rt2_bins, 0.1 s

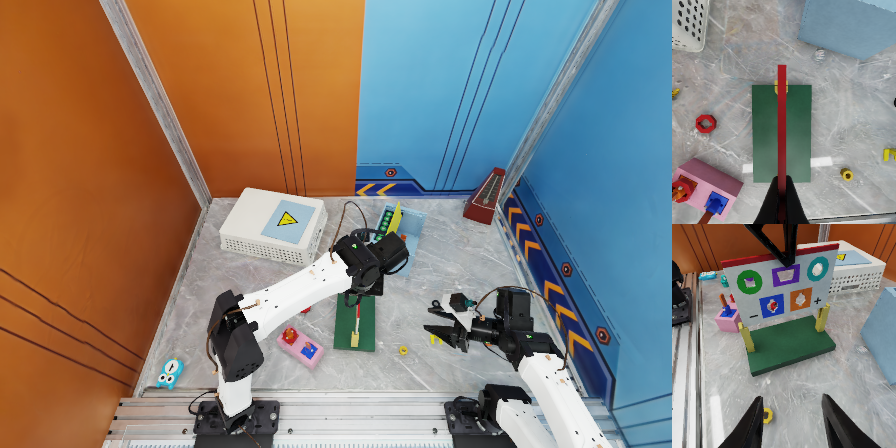R 184 -171 163, 36 85 -38, 92 -39 0, 45. L 259 5 201, 37 -3 -93, -8 -100 0, 5. Camera -127 61 900, 64 0 -77, 0 -100 0

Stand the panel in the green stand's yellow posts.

0 128 128 128 128 128 128 129 128 128 128 128 128 128 255
